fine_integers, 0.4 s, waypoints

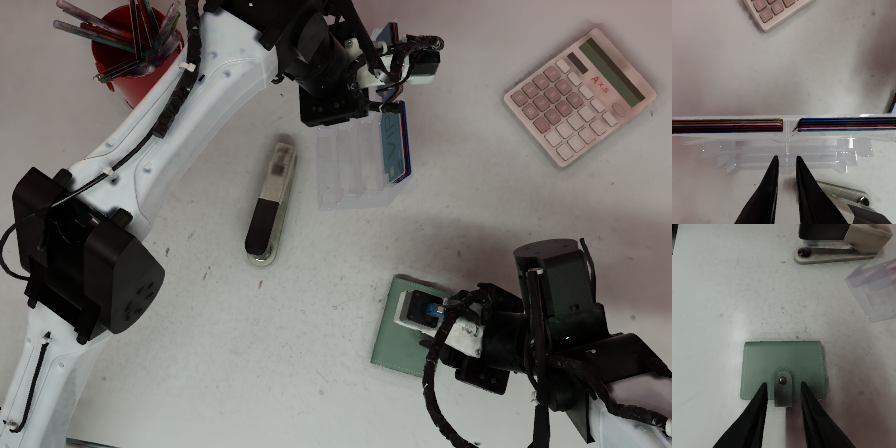R 241 -92 47, 6 63 -78, 99 -11 -1, 34. L 473 36 97, 8 -37 -92, -97 -24 1, 16. Camera 158 -5 817, 23 6 -97, 18 -98 -1
24068,-9176,4682,-19419,-17271,-6762,3378,47315,3648,9673,22504,-17635,4411,1551

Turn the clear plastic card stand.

24027,-9179,3741,-19368,-17404,-6656,3346,47313,3651,9672,22429,-17592,4616,1504
